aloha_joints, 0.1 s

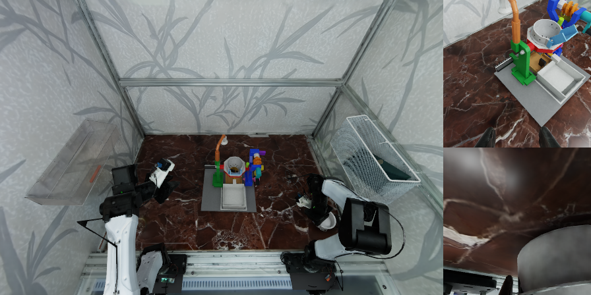R joints -11 87 47 -67 16 -39, 149 -376 44, -34 -21 -92, 50 -87 1, 7. L joints 15 51 60 -57 44 38, 237 242 278, 63 -56 -54, -67 -74 -1, 37. Camera -111 61 894, 64 -1 -77, -1 -100 0
[0.256, 0.892, 1.055, -1.000, 0.773, 0.665, 0.39, -0.192, 1.519, 0.813, -1.164, 0.281, -0.679, 0.08]

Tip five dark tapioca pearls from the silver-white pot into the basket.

[0.256, 0.892, 1.055, -1.000, 0.773, 0.665, 0.40, -0.194, 1.530, 0.806, -1.137, 0.280, -0.685, 0.00]
